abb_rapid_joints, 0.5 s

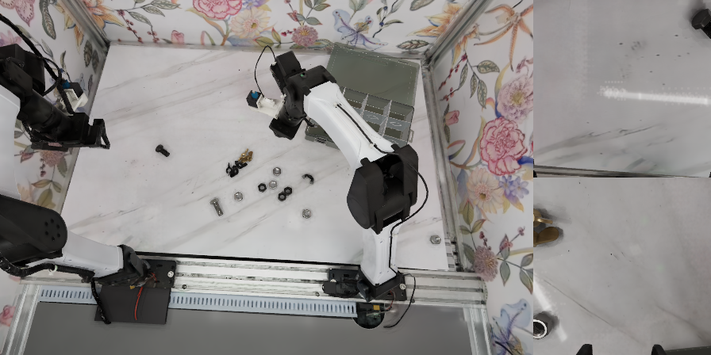R joints 29 124 110 -64 -7 -38, 399 -60 103, 10 20 -97, 92 -38 2, 35. L joints 19 98 96 -89 0 14, 280 402 198, -1 0 -100, 10 -100 0, 95. Camera 30 -35 792, 31 1 -95, 5 -100 0
T_ROB_R: MoveAbsJ [29.4,123.8,109.8,-64.3,-6.7,-38.2], vmax, fine, tool0;
T_ROB_R: g_MoveTo 35.3;
T_ROB_L: MoveAbsJ [19.4,97.9,96.5,-89.4,0.0,13.8], vmax, fine, tool0;
T_ROB_L: g_MoveTo 94.6;

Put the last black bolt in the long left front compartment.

T_ROB_R: MoveAbsJ [47.2,125.0,107.8,-38.0,-3.9,-9.4], vmax, fine, tool0;
T_ROB_R: g_MoveTo 36.3;
